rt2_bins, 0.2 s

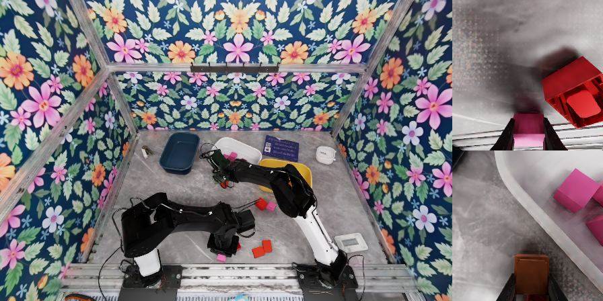R 425 72 25, 54 16 -83, 30 -95 1, 31. L 76 62 22, -17 4 -99, -24 -97 0, 31. Camera -152 50 875, 65 0 -76, 0 -100 0

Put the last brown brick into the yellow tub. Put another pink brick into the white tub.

0 126 125 151 128 134 121 255 128 128 131 128 128 128 255
